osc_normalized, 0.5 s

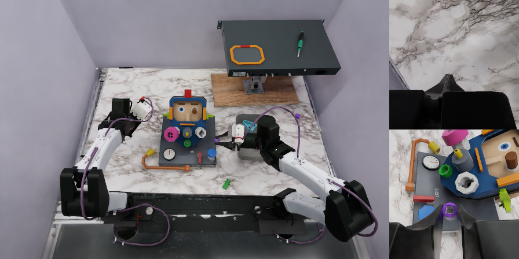R 228 -57 181, 18 96 -20, 94 -10 34, 19. L 333 313 112, 63 -3 -78, -52 -76 -39, 0. Camera -164 42 956, 49 -1 -87, -1 -100 1

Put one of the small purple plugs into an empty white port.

[0.035, 0.093, 0.001, 0.067, -0.245, 0.174, 0.88, 0.000, 0.000, 0.000, 0.000, 0.000, 0.000, 1.00]
